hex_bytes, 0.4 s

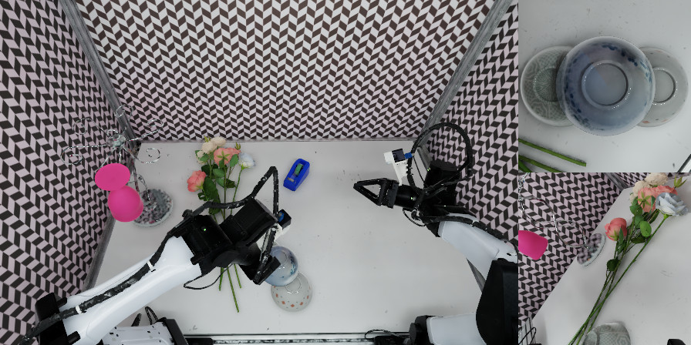R 263 643 464, -89 17 42, 41 70 58, 60. L 2 669 284, 36 89 28, 61 0 -79, 73. Camera 873, -1 78 62, 100 1 0

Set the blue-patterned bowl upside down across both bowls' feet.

8008008008008008005CD8008008007F97FA801338
